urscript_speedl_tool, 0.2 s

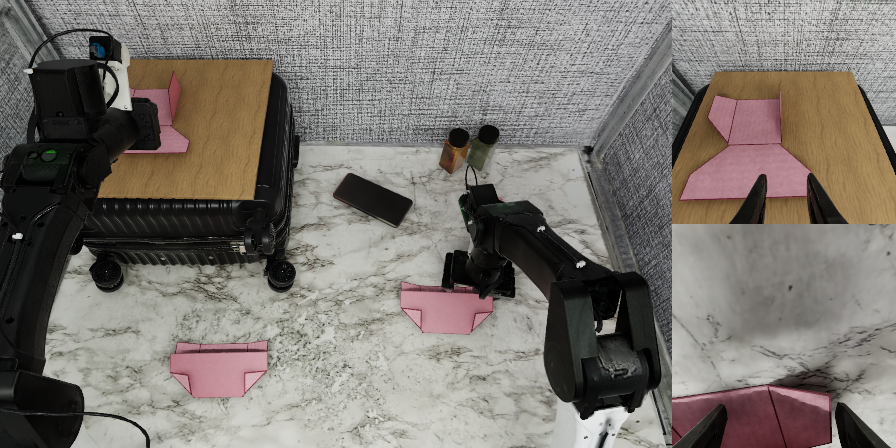R 246 840 375, 2 100 -1, 97 -2 -22, 77. L -304 518 533, 2 49 87, 100 0 -2, 30. Camera 862, -1 85 53, 100 1 0

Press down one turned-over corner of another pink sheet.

speedl(in_tool([-0.140, -0.101, -0.002, 0.00, 0.00, 0.00]), a=5) # right
rq_move(40) # right
speedl(in_tool([0.000, 0.000, 0.000, 0.00, 0.00, 0.00]), a=5) # left
rq_move(171) # left
